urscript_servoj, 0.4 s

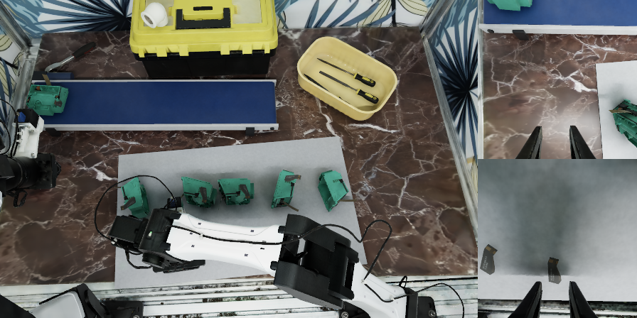R joints 74 132 106 -65 2 67, 118 121 31, -1 -2 -100, 13 -99 2, 29. L joints 23 75 56 -48 10 20, 288 393 143, 42 -1 -91, 0 -100 1, 31. Camera -4 6 871, 39 -1 -92, -2 -100 0
servoj([1.2937, 2.3099, 1.8489, -1.1318, 0.0284, 1.1701]) # right
rq_move(176) # right
servoj([0.4020, 1.3075, 0.9824, -0.8321, 0.1687, 0.3528]) # left
rq_move(171) # left

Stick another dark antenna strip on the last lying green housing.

servoj([1.2993, 2.3127, 1.8168, -1.0869, 0.0340, 1.1759]) # right
rq_move(174) # right
rq_move(170) # left
